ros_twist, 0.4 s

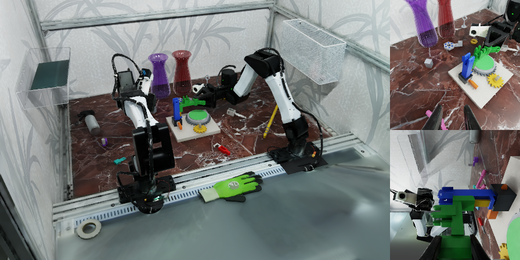R 349 1 116, -21 98 0, 0 0 -100, 32. L 248 219 219, 70 -54 -47, -61 -79 0, 26. Camera -805 397 861, 76 -26 -60, -32 -95 0

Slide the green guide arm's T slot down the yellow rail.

right_twist: {linear: {x: 0.000, y: 0.000, z: -0.031}, angular: {x: 0.00, y: 0.00, z: 0.00}}
right_gripper: {position: 0.000}
left_twist: {linear: {x: 0.000, y: 0.000, z: 0.000}, angular: {x: 0.00, y: 0.00, z: 0.00}}
left_gripper: {position: 0.026}
